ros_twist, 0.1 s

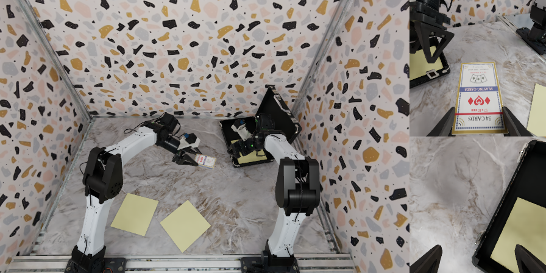R 458 -219 114, 40 51 -76, 62 -76 -19, 84. L 368 -43 152, -27 -86 -44, -96 29 2, 52. Camera -125 -54 887, 64 -2 -77, -1 -100 2

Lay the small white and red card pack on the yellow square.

right_twist: {linear: {x: -0.132, y: 0.045, z: 0.039}, angular: {x: 0.02, y: -0.17, z: 0.45}}
right_gripper: {position: 0.084}
left_twist: {linear: {x: 0.000, y: 0.000, z: 0.000}, angular: {x: 0.00, y: 0.00, z: 0.00}}
left_gripper: {position: 0.011}
